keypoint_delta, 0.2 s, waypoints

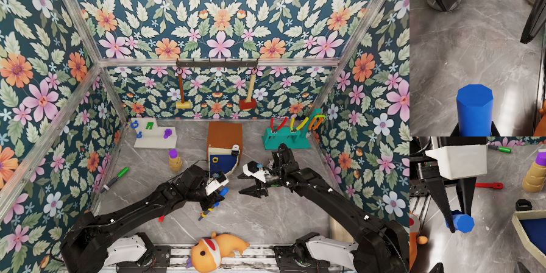R 140 693 331, -90 44 1, 4 5 100, 58. L 56 741 304, 77 61 17, 34 -17 -93, 20. Camera 889, 0 77 64, 100 1 0

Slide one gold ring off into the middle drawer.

R487493493491474500485467491 L495478504521459512539450477
